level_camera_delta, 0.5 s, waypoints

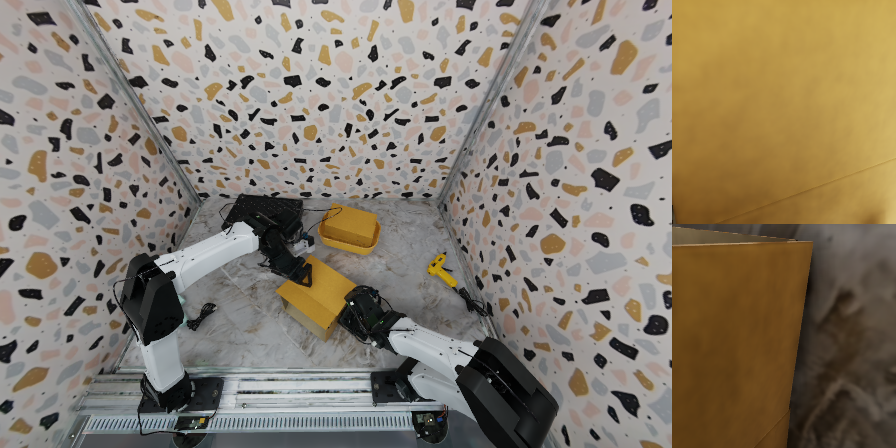R 40 775 246, -42 85 33, 74 53 -42, 0. L -101 665 330, 38 91 -16, 76 -40 -51, 81. Camera 791, 1 77 64, 100 -2 0

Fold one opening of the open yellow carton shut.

R531450479501499500500 L479483505512508503499
